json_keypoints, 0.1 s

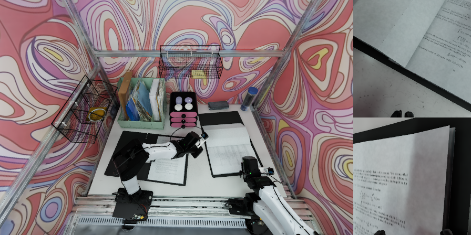R 203 -329 35, 60 -28 -75, -80 -19 -57, 43. L 286 -50 83, 44 -57 -69, -79 -61 -1, 2. Camera -143 38 891, 63 8 -77, 9 -100 -2
{"right": {"points": [131.0, -295.5, 124.8, 227.8, -323.1, 52.3, 177.6, -335.0, 16.8]}, "left": {"points": [232.8, 17.8, 166.3, 277.3, -57.2, 83.1, 294.8, -43.8, 83.3]}}

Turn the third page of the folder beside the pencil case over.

{"right": {"points": [135.7, -281.6, 130.0, 233.0, -308.1, 57.5, 181.9, -320.2, 21.4]}, "left": {"points": [232.8, 17.5, 166.5, 277.5, -57.1, 83.2, 294.6, -43.9, 83.3]}}
